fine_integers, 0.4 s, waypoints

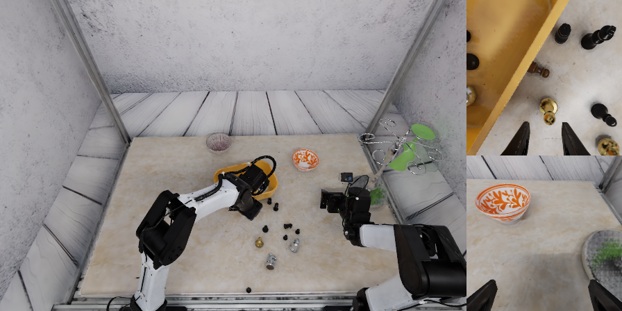R 392 -319 81, 88 -7 -48, -5 -100 5, 96. L 334 5 54, 23 -20 -95, -67 -74 0, 32. Camera -122 55 887, 66 1 -76, 0 -100 -1
39234,-31873,8060,26447,-361,15684,9617,33439,532,5389,28036,-10734,4370,3208

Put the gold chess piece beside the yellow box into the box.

39240,-31878,8077,26437,-360,15689,9620,33526,164,6440,27906,-10688,4817,3282
